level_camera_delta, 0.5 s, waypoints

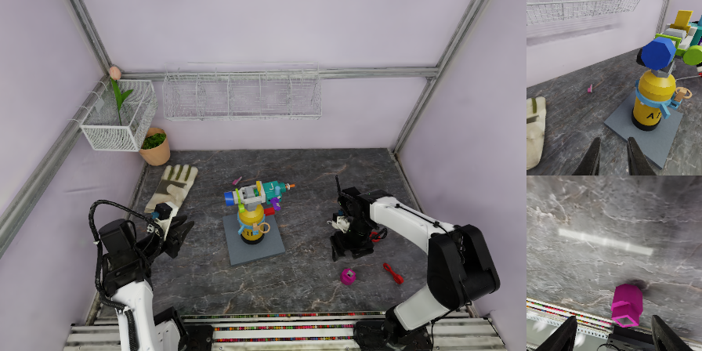R 261 801 325, -14 96 -22, 97 18 18, 70. L -213 649 361, 56 29 77, 81 1 -59, 23. Camera 878, 0 77 63, 100 0 0

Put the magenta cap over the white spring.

R515512464485514477501 L500500500500500500499
